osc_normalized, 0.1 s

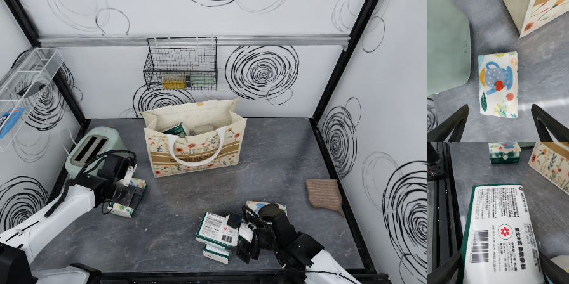R 139 -121 98, 29 73 -62, 93 -36 1, 81. L 286 248 113, 44 8 -90, -26 -94 -21, 94. Camera -127 -51 879, 64 -1 -77, -1 -100 1

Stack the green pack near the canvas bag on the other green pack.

[0.000, 0.000, 0.000, 0.000, 0.000, 0.000, -1.00, 0.000, 0.000, 0.000, 0.000, 0.000, 0.000, -1.00]
